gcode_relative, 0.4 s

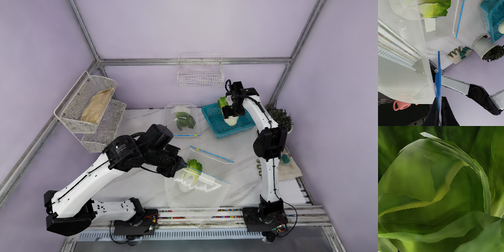R 500 -199 178, 35 5 -93, 20 -98 2, 67. L 115 72 322, 16 -63 -76, 80 -37 47, 3. Camera -162 52 874, 65 0 -76, -1 -100 -1

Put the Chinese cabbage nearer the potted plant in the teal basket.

T1 G91 G1 X0.3 Y0.0 Z0.4 A0.1 B-0.4 C-0.1 S64.3
T2 G91 G1 X0.0 Y0.0 Z0.0 A0.0 B0.0 C0.0 S0.0
